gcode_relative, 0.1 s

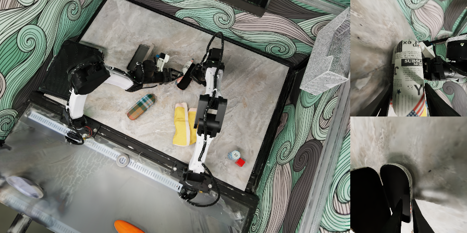R 457 -103 21, 7 49 -87, -12 -86 -50, 17. L 417 -37 55, 58 -75 -33, -3 -42 91, 60. Camera 6 -217 1010, 22 11 -97, 43 -90 0

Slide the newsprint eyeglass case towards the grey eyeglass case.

T1 G91 G1 X1.0 Y-0.8 Z-1.2 A0.3 B0.1 C-0.1 S0.2
T2 G91 G1 X1.5 Y4.1 Z0.8 A0.1 B0.0 C0.4 S76.3
